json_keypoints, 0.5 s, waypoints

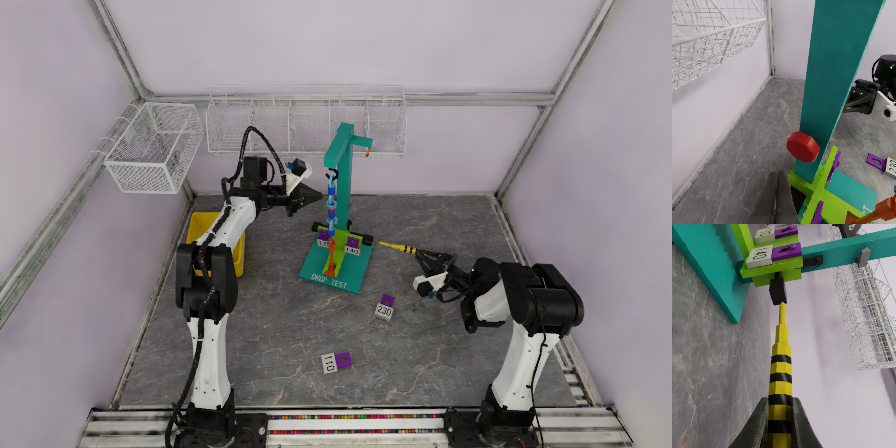R 416 -201 98, 70 71 -8, 18 -7 98, 17. L 529 96 231, 24 -93 -26, -97 -25 0, 0. Camera -102 56 877, 63 -1 -77, -1 -100 1
{"right": {"points": [332.2, -286.6, 107.2, 412.2, -199.6, 79.7, 418.9, -202.1, 116.2]}, "left": {"points": [499.4, 207.8, 262.4, 518.8, 93.3, 230.7, 538.2, 98.3, 230.8]}}

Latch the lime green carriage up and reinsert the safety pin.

{"right": {"points": [332.4, -286.8, 107.3, 413.7, -200.3, 85.7, 418.1, -201.9, 108.9]}, "left": {"points": [472.8, 229.9, 226.9, 490.1, 105.9, 220.3, 551.0, 136.8, 196.6]}}
